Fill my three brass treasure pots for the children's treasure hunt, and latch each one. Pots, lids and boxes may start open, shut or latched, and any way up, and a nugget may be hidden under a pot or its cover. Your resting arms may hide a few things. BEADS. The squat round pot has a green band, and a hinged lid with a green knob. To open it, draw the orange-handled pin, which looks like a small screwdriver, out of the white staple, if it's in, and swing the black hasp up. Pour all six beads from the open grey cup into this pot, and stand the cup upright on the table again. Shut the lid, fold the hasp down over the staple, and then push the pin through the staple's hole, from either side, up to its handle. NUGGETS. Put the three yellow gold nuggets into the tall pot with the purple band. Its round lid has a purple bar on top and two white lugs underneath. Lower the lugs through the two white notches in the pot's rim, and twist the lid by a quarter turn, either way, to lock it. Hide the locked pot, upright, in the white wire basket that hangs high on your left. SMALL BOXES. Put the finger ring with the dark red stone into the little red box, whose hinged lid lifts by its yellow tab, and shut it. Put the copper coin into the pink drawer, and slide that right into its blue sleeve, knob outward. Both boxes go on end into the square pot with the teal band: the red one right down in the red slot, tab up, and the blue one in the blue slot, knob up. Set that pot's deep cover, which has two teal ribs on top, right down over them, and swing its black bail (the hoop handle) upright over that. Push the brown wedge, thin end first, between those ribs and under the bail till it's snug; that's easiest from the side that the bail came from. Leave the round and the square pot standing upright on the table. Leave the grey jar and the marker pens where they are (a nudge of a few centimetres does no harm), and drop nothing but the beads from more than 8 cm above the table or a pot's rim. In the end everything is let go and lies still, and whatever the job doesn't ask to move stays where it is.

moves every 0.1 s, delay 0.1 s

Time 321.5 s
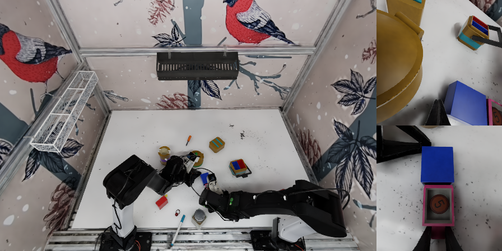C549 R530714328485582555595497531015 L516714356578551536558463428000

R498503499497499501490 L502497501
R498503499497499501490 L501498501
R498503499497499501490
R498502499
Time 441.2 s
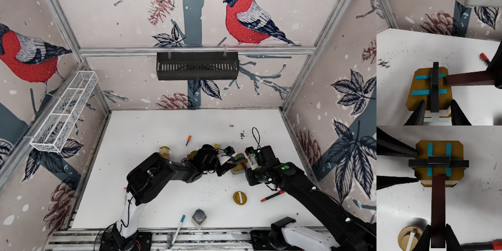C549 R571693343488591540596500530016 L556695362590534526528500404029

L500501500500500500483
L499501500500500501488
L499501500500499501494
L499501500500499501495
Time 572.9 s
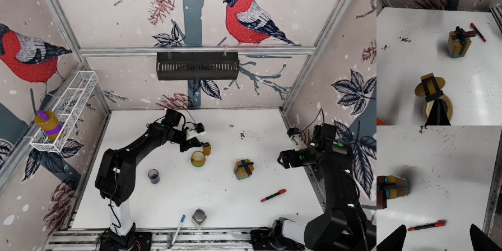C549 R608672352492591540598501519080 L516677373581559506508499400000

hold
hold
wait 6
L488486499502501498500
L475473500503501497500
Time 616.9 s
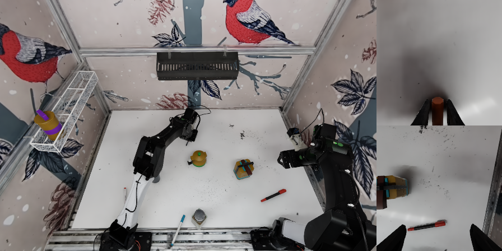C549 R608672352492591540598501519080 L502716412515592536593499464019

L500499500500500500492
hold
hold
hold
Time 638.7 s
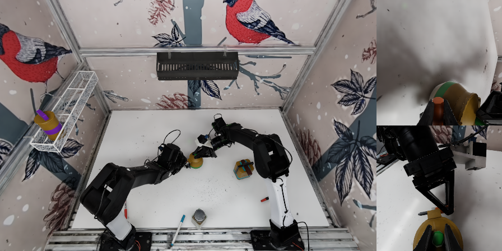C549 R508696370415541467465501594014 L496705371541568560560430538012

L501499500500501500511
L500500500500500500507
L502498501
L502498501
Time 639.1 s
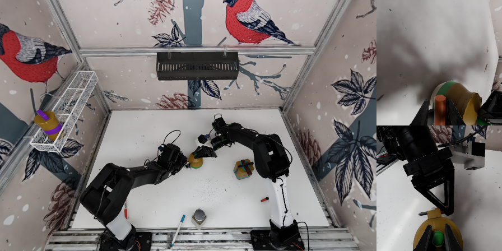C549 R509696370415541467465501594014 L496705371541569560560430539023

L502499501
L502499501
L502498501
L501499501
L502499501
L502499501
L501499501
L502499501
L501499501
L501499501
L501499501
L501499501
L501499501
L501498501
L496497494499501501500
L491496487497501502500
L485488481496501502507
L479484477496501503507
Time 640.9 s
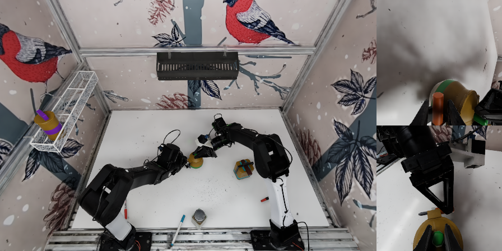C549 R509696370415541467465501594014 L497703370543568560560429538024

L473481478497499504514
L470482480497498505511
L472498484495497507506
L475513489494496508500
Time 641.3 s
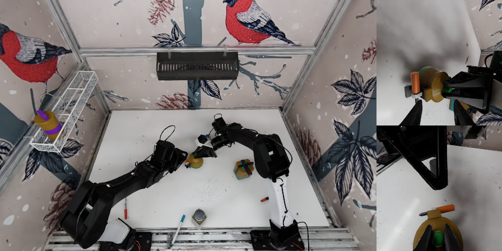C549 R509696370415541467465501594014 L496688366549561562556423531039

L479524492492496509500
L481525494493496509500
L481523494494496508500
L482522495494496508500
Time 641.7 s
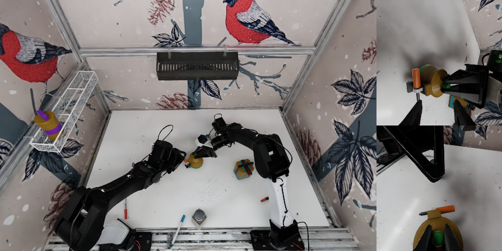C549 R509696370415541467465501594014 L494687364549562561557424532039

L483521496495496507500
L487515497496497505500
L492509499498498504500
L496505500
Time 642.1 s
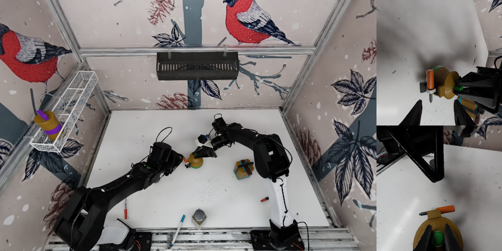C549 R509696370415541467465501594014 L491691363544567559560429537039

L499502501
hold
hold
hold
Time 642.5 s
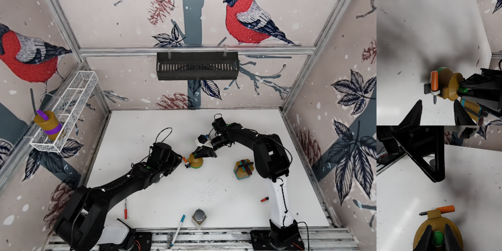C549 R509696370415541467465501594014 L490692363542569559561430538039

L502499500
L502499500
L502499500
L501498501
L501498501
L501498501
L506506494490516494494
L510514487479531489494
L505515496472536486488
L504509501471536483488
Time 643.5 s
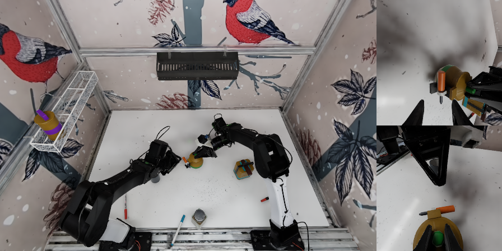C549 R509696370415541467465501594014 L488697364550573546563433539033

L504502510475532481488
L503499515478528480488
L508501516483522482489
L512503516487517485491
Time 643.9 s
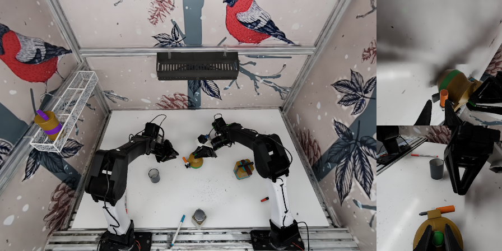C549 R509696370415541467465501594014 L486701375567573514564433538014

L517504498490512489493
L519503486491509492495
L515499481492506494500
L512497485494504495500
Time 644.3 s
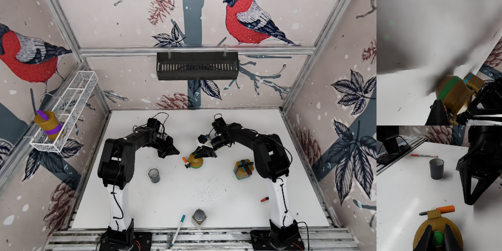C549 R509696370415541467465501594014 L489705379573568503563431536000

L509497487494503495500
L506497489494502495500
L506497490495502495500
L505497490494502496500
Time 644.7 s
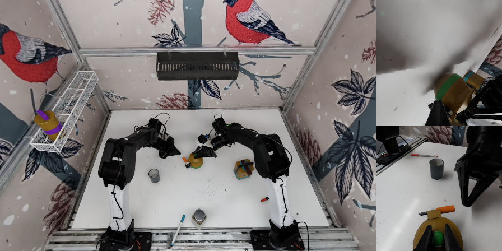C549 R509696370415541467465501594014 L490705378574568501563431536000

L504498491495501497500
L503499493496501498500
L503498497
L502499499
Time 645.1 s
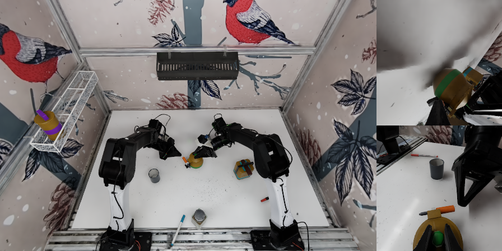C549 R509696370415541467465501594014 L491704376576565497561431538000

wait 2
L500499502
L500499502
L500499502
L500499502
L499499502
hold
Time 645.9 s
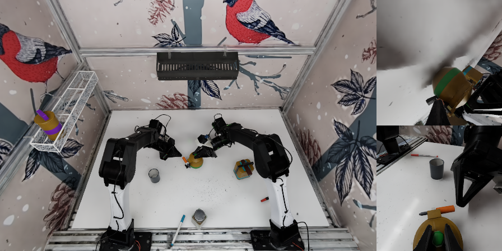C549 R509696370415541467465501594014 L492704376576565496561431538000

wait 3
L501502500
L503503501501499500500
L505503499
L505503496
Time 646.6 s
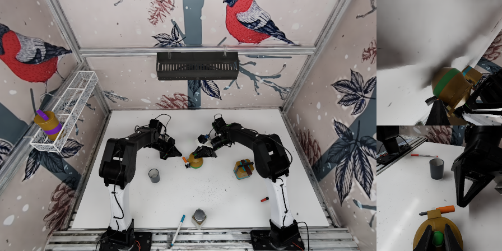C549 R509696370415541467465501594014 L492704376576565497561430538000

L504504492
L503504489
L502501492
L501497495
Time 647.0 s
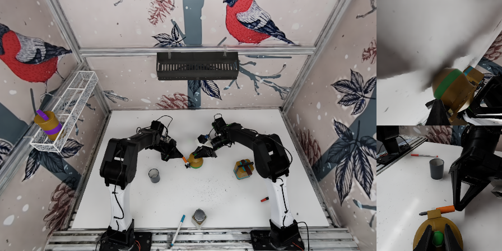C549 R509696370415541467465501594014 L493706375576565496561430538000

L500494498
L499494498
L499494498
L499494497
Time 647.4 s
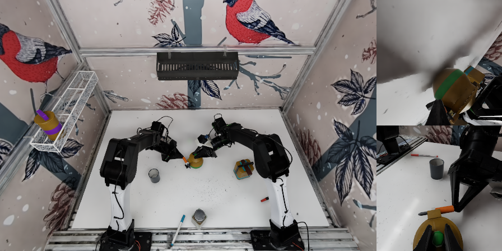C549 R509696370415541467465501594014 L494706374576565496561430538000

L499494498
L500495498
L500498498
L500501498
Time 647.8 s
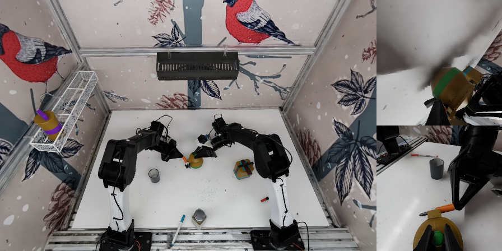C549 R509696370415541467465501594014 L494704374576565498561430537000

L500502498
L500502498
L500502498
L500502498
L500502498
L500502498
L500501498
L500501498
L497502497497502501500
L494502497495503501500
L487494501496503500518
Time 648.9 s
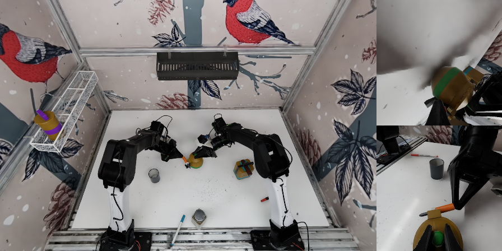C549 R509696370415541467465501594014 L493704374576565498561430538000

L481488505496502500518
L476481512499501499534
L472476522503498498523
L479483519503499498512
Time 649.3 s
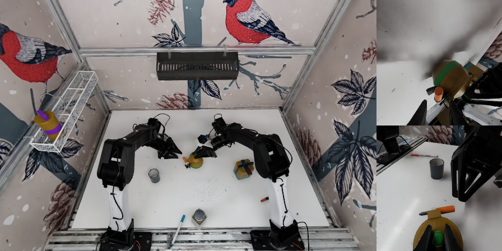C549 R509696370415541467465501594014 L489700375575566494563432539033

L488493512
L496500506
L498503506
L499502508
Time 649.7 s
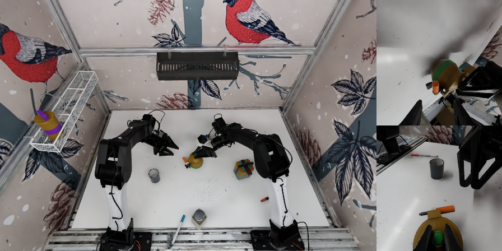C549 R509696370415541467465501594014 L485696376575566495562432539039

L499501509502500498500
L499501508
L498500506
L498499505
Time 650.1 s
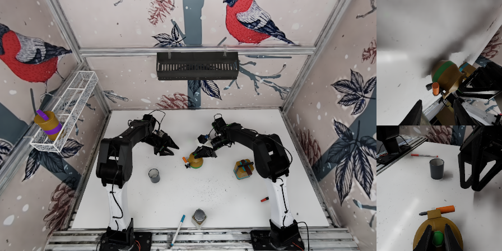C549 R509696370415541467465501594014 L485697377576565495562431539039

L498499505
L499500503
hold
hold
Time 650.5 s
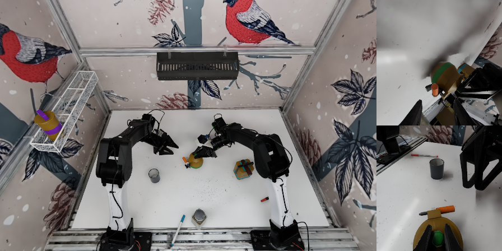C549 R509696370415541467465501594014 L485696378576565496561430538039

hold
hold
hold
R500500500500500500526
R500500500500500500526
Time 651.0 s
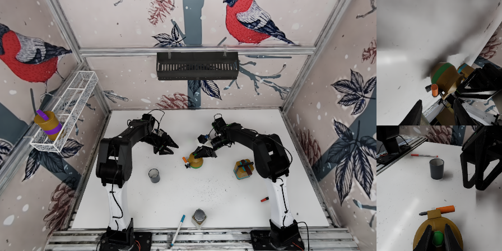C549 R508696370415541468465500594019 L485696379576565496561430537039

R500500499500500500517
R501501497
R501501497
R501501497
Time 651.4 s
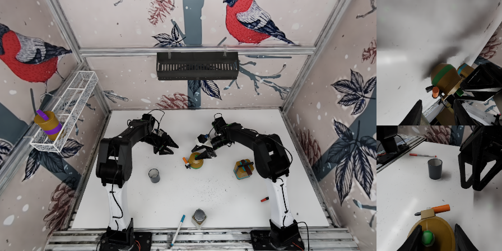C549 R508696371414541469465499594039 L485696379576565496561430537039

R501501497
R501501497
R501501497
R501501498
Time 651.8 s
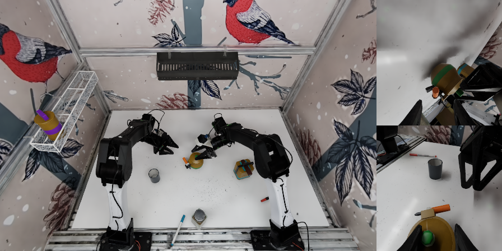C549 R508696370415541468465500594039 L485696379576565496561430537039

hold
R498495501
R498495501
R498496501
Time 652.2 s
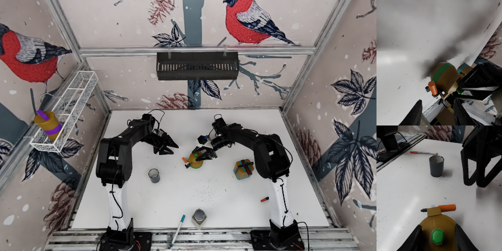C549 R509697370415543468465501594040 L485696379576565496561430537039

R498496501
R498496501
R498496501
R498496501
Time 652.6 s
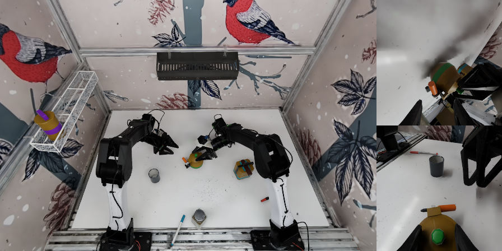C549 R509697370415543468465501594040 L485696379576565496561430537039

R499496501
R498496501
R508483508500503500500 L488496495515508509500
R517471516500507498500 L475491491530517517500
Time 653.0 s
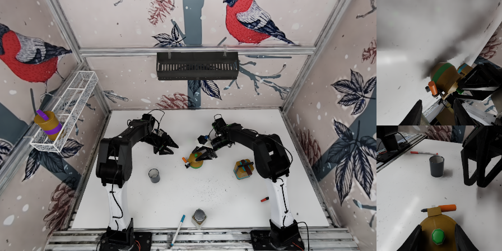C549 R509697370416543468465502594040 L485697379576565496561430537039

R534469514498515493500 L467481487540521522500
R549470511496524490500 L464466489546522523500
R564471501494531486500 L464461491547523523506
R570472499494536484500 L465465491546522523506
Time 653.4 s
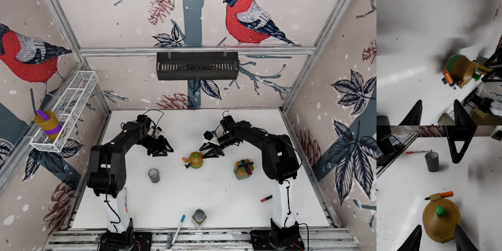C549 R520693371416548476480513597040 L477693373565576505576435504041

R573476501495538483500 L465471491544522524524
R575481502495540482500 L466472491543522524521
R576484502494540481500 L467469493544522524525
R577486501494541481500 L468467493545522523515
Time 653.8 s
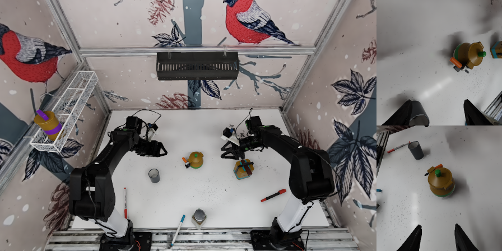C549 R544686368422562502520522595040 L468684367553581524583456466068

R578486500493541480519 L467468490541518521508
R579487498493541480519 L467469489538514520500
R579487497493541480526 L476476496528509515500
R580487496493542480516 L486484503519506511500
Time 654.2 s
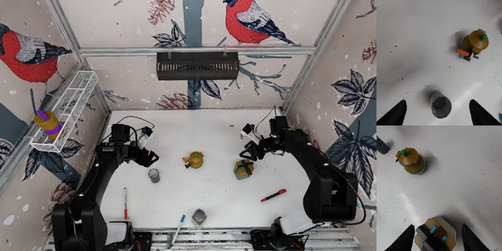C549 R568681368441577525561521577062 L459677360546578543580485442079

R581485496493542479514 L494490508512503507500
R583480498494542479506 L495494508508501505500
R579473504499538480500 L495494507507500504500
R575469507502535482500 L495493507507499504500
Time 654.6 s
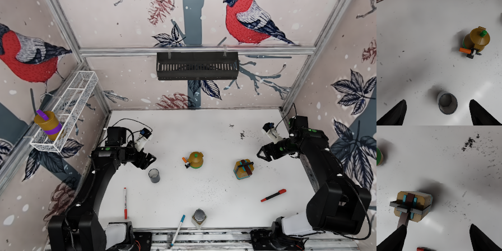C549 R592679365470590533589514543079 L457675360544576547578493438079

R550475507504523487500 L496494506506499503500
R529482507505513491500 L497494504504499502500
R514489506505506495500 L499495503503500501500
R508490507505503496500 L500497501
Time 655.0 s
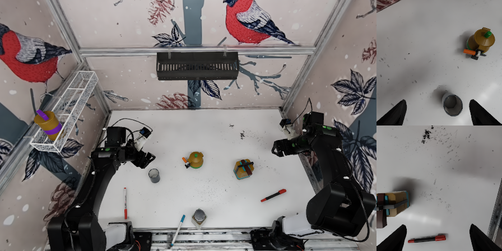C549 R606674365488593535597505522079 L456674361542576551578498438079

R507490509506502496500 L500498501
R506489510507502496500 L500498500
R506489510507502497500
R505489509507501497500
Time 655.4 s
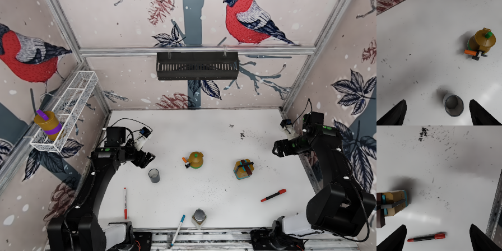C549 R607674365490593535598503520079 L456674362541575551578499438079

R503490507505500498500
R501493504504500499500
R500496502
hold
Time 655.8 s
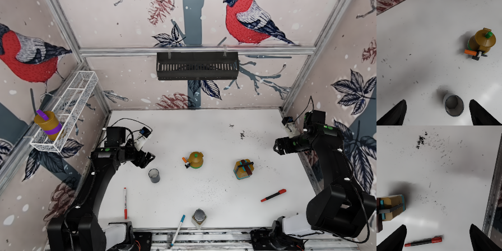C549 R608672367492591540598500520079 L456674362541575551578499438079

hold
R499503499
R499503499
R499503499
R499503499
R499503499
R499503499
R499503499
R499503499
R471504506506489504500 L521509509505518497500
R443505512512479508500 L541519517510536494500
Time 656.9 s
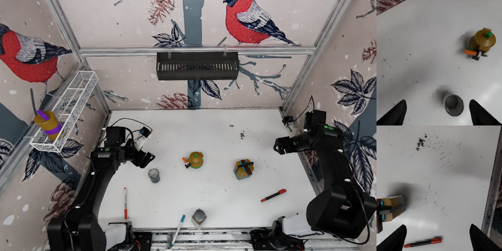C549 R608671367492591541598500520079 L456674362542575551578499437079

R421507513515471510500 L551535523508543492495
R414503513518469511500 L554543524505543491495
R416502513519469511500 L547533520506536492488
R417502512518469512500 L539522517507529492488
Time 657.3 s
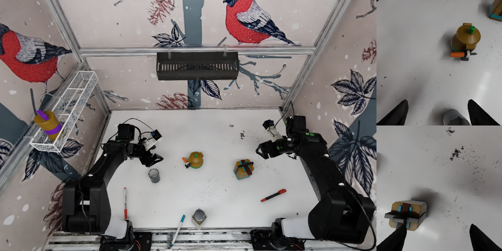C549 R585677368473586544589506544079 L468686368562571532551495414073

R416502512518468512494 L531514510507524493488
R415501511519468512494 L527512506505521494488
R415505509518467512488 L527516501503523494488
R415508508516467512488 L528521496501524494488
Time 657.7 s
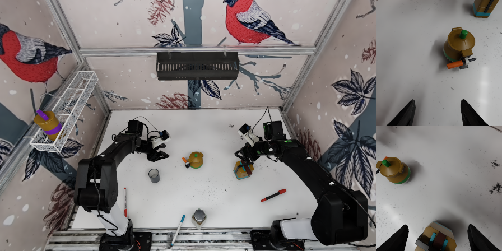C549 R559680369450575542570507571072 L475691374572566522530499405055

R415509507516467512488 L533528504500526493488
R415509504516467512488 L537534512501527493488
R418513501513469511488 L535540507498523494488
R422517500510471510488 L529544493495518495488
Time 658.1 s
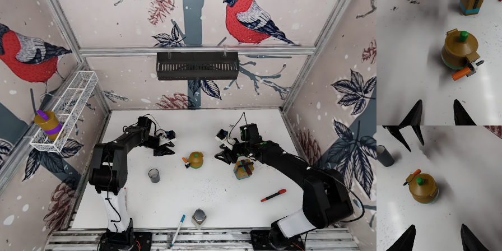C549 R534687369431566529543505590053 L484698381578563508507503400037

R446507503508480508489 L518532482493511497488
R468493507509488507493 L512518484494506497488
R486482508509494506500 L508508488495504497488
R491483508508496505500 L507506489495503497489
